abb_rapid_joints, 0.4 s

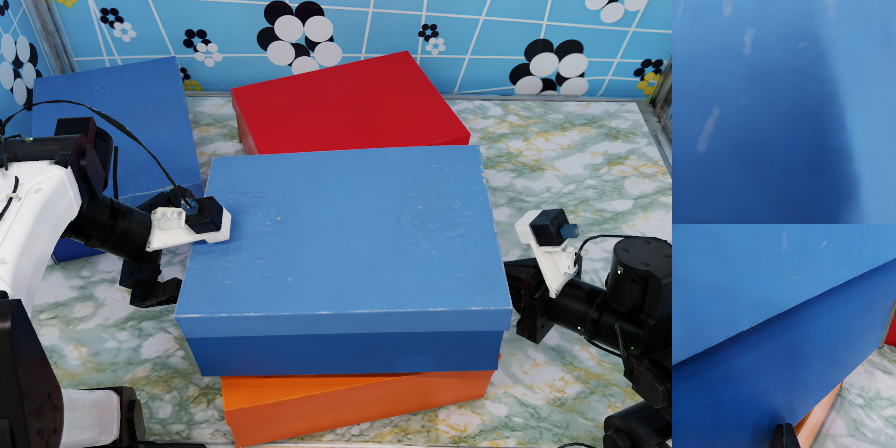R joints 24 23 13 -8 -24 -5, 196 -143 168, 63 73 -28, 75 -66 -5, 0. L joints 7 65 54 -72 43 97, 197 212 174, 16 -66 -73, -98 -2 -20, 90. Camera -262 38 791, 65 2 -76, 2 -100 0
T_ROB_R: MoveAbsJ [24.1,22.7,12.6,-7.6,-24.4,-5.1], vmax, fine, tool0;
T_ROB_R: g_MoveTo 0.0;
T_ROB_L: MoveAbsJ [6.6,65.0,54.1,-71.9,42.9,97.4], vmax, fine, tool0;
T_ROB_L: g_MoveTo 90.0;

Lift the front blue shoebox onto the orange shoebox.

T_ROB_R: MoveAbsJ [21.9,19.8,11.5,-8.3,-27.1,-5.3], vmax, fine, tool0;
T_ROB_L: MoveAbsJ [7.4,65.7,53.8,-71.9,42.0,99.7], vmax, fine, tool0;
T_ROB_L: g_MoveTo 90.5;
